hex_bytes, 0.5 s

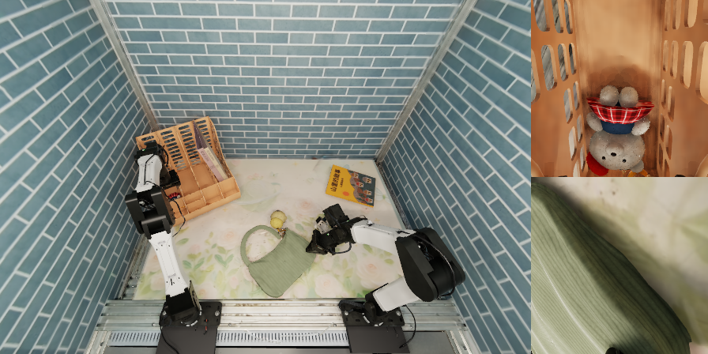R 179 846 334, -58 82 -2, 80 57 -18, 3. L -421 779 580, -8 99 13, 88 1 47, 61. Camera 882, 0 77 64, 100 -1 0

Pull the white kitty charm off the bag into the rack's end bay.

800800800800800800F446B97FB9A580F5D77EDCE7
